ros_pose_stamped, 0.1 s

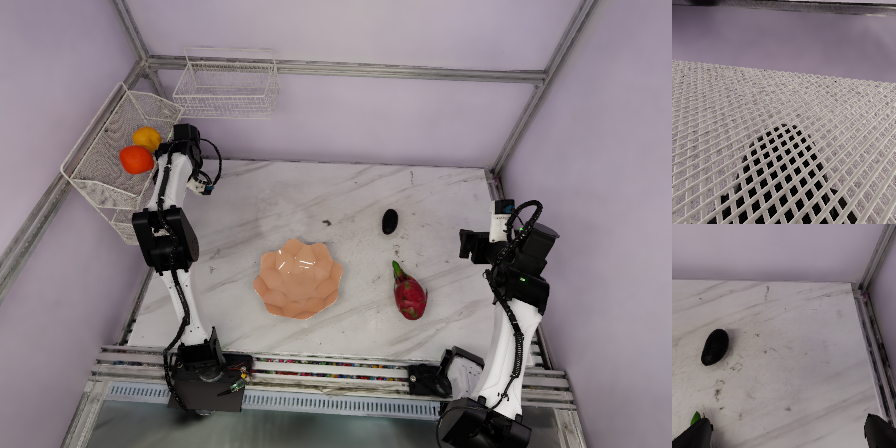R 286 -349 273, 85 7 -51, 8 -100 0, 88. L 472 518 191, 17 72 -67, -98 9 -15, 47. Camera -182 -20 975, 56 2 -83, 5 -100 1
right_pose: {position: {x: 0.2857, y: -0.3491, z: 0.2727}, orientation: {x: -0.870, y: -0.033, z: -0.492, w: 0.021}}
right_gripper: {position: 0.0884}
left_pose: {position: {x: 0.4718, y: 0.5183, z: 0.1915}, orientation: {x: -0.638, y: 0.654, z: 0.217, w: 0.344}}
left_gripper: {position: 0.0475}

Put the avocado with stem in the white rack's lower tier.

right_gripper: {position: 0.0889}
left_pose: {position: {x: 0.4786, y: 0.5144, z: 0.1784}, orientation: {x: -0.635, y: 0.665, z: 0.208, w: 0.334}}
left_gripper: {position: 0.0424}
